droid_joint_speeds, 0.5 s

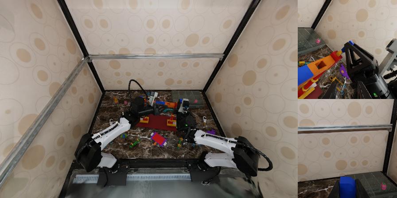R joints 49 72 35 54 57 -14, 324 -156 335, 97 -17 16, -17 -98 -3, 19. L joints -37 79 59 13 33 -36, 285 -39 334, 31 -95 -10, -71 -30 64, 28. Camera -126 71 897, 65 -2 -76, -2 -100 0

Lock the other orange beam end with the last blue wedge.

[0.00, 0.02, -0.03, 0.03, -0.01, 0.01, 0.93, 0.00, 0.00, 0.00, 0.00, 0.00, 0.00, 0.69]
